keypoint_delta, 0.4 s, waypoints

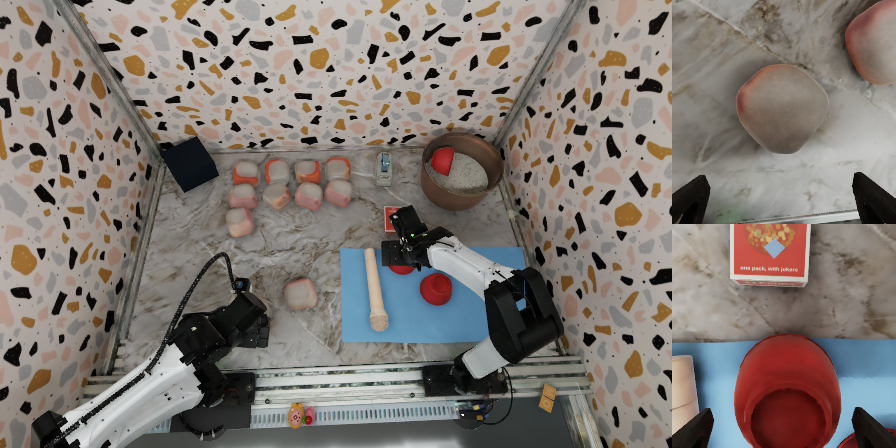R 195 923 415, -1 94 33, 100 0 1, 93. L -211 887 215, 3 92 38, 100 0 -8, 93. Camera 978, 1 87 49, 100 -1 0

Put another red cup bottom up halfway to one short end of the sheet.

R501514506496502496505501497 L500500500505500500496500501
